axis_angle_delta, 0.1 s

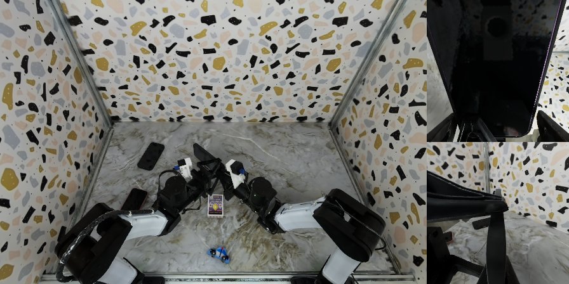R 327 29 188, 71 71 -2, 71 -71 0, 10. L 321 38 210, 70 -71 -1, 2 1 100, 85. Camera -138 62 889, 65 -1 -76, 0 -100 1

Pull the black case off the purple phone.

right position: 0.0 0.0 0.0; rotation: 0.40 -0.08 0.91 0.1; gripper: 0.0
left position: -0.1 0.1 -0.2; rotation: 0.05 0.43 0.90 0.8; gripper: 8.5
